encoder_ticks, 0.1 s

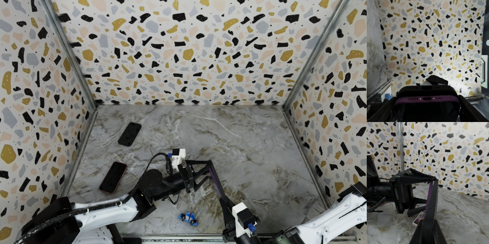R joints 115 56 39 -15 90 27, 71 -68 292, 91 41 2, 41 -91 9, 11. L joints -54 70 25 52 15 -92, 183 -26 272, 35 -93 12, -5 11 99, 74. Camera -138 62 889, 65 -1 -76, 0 -100 1
3360,2680,2492,1879,3075,2352,11,1437,2842,2329,2635,2220,1007,74

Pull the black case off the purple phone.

3376,2693,2495,1898,3049,2345,0,1433,2839,2325,2640,2200,1019,64
